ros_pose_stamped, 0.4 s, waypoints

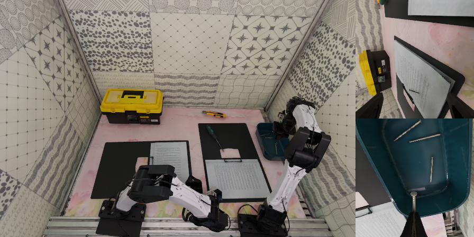R 398 -439 133, 3 -3 -100, -20 -98 2, 2. L 111 8 84, 82 15 -55, -53 -14 -84, 88. Camera -208 67 902, 66 4 -75, 8 -100 3
right_pose: {position: {x: 0.3978, y: -0.4389, z: 0.1333}, orientation: {x: 0.995, y: -0.100, z: 0.015, w: 0.012}}
right_gripper: {position: 0.0021}
left_pose: {position: {x: 0.1113, y: 0.0077, z: 0.0843}, orientation: {x: -0.688, y: 0.548, z: -0.313, w: 0.358}}
left_gripper: {position: 0.0884}

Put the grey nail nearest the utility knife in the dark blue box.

right_pose: {position: {x: 0.4104, y: -0.4780, z: 0.1150}, orientation: {x: 0.996, y: -0.083, z: 0.023, w: 0.004}}
right_gripper: {position: 0.0000}
left_pose: {position: {x: 0.1113, y: 0.0077, z: 0.0843}, orientation: {x: -0.688, y: 0.548, z: -0.313, w: 0.357}}
left_gripper: {position: 0.0882}
